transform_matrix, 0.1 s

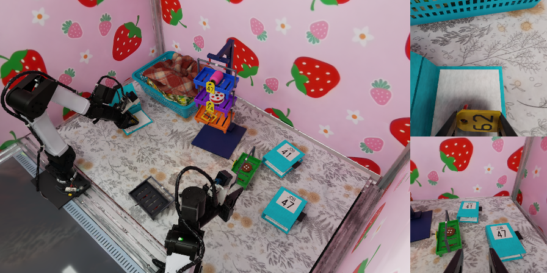R 252 -273 228, 98 -9 -17, -9 -100 0, 29. L 343 326 32, 68 -14 -72, -21 -98 0, 42. Camera -173 -534 1025, 49 43 -76, 65 -76 -1
right matrix: 0.170 -0.095 0.981 0.252 -0.015 -0.995 -0.094 -0.273 0.985 0.001 -0.171 0.228; gripper: 0.029
left matrix: 0.706 -0.205 0.678 0.343 -0.147 -0.979 -0.143 0.326 0.693 0.002 -0.721 0.032; gripper: 0.042

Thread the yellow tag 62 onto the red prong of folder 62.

right gripper: 0.030
left matrix: 0.704 -0.209 0.679 0.349 -0.150 -0.978 -0.145 0.326 0.694 0.001 -0.720 0.030; gripper: 0.037
